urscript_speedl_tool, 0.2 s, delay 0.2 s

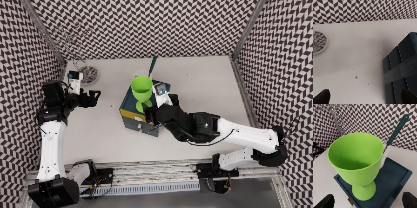R -4 611 363, -46 37 81, 88 4 48, 88. L -293 706 464, 34 54 77, 94 -20 -27, 87. Camera 971, 0 87 50, 100 0 0

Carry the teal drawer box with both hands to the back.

speedl(in_tool([-0.041, 0.066, 0.049, -0.47, -0.08, 0.44]), a=5) # right
rq_move(52) # right
speedl(in_tool([0.005, 0.199, 0.052, -0.09, 0.05, 0.04]), a=5) # left
rq_move(71) # left
